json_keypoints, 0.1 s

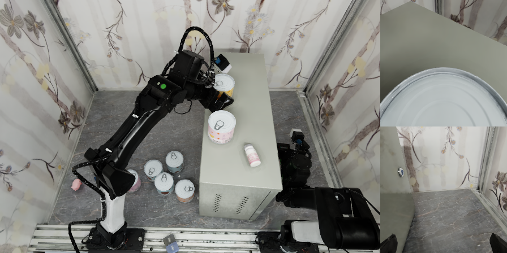R 355 -327 163, 99 -12 -8, -12 -99 -3, 94. L 396 -60 371, 43 -71 -56, -85 -53 3, 93. Camera -118 14 926, 56 3 -83, 3 -100 -2
{"right": {"points": [236.6, -312.6, 173.0, 362.2, -270.0, 165.1, 348.5, -383.3, 161.9]}, "left": {"points": [344.8, 25.2, 437.5, 347.7, -90.3, 372.2, 444.0, -30.6, 369.2]}}

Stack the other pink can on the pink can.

{"right": {"points": [236.6, -312.5, 173.1, 362.2, -269.9, 165.3, 348.6, -383.2, 162.1]}, "left": {"points": [321.2, 64.5, 451.2, 319.8, -52.0, 387.4, 419.6, 3.5, 386.0]}}
